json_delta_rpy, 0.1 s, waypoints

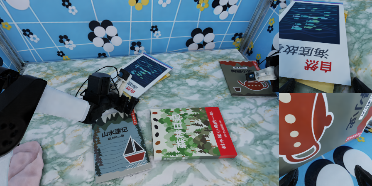R 489 -571 42, 51 -36 -78, 84 2 54, 93. L 470 35 13, 63 -54 -56, -66 -76 -1, 93. Camera 21 3 542, 65 -2 -76, -7 -100 -3

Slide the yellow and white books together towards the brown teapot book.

{"right": {"position": {"x": -2.2, "y": 21.6, "z": -3.2}, "rotation": {"roll": 3.0, "pitch": 0.7, "yaw": 1.0}}, "left": {"position": {"x": -5.1, "y": -11.0, "z": -21.6}, "rotation": {"roll": 1.1, "pitch": 3.0, "yaw": 3.4}}}
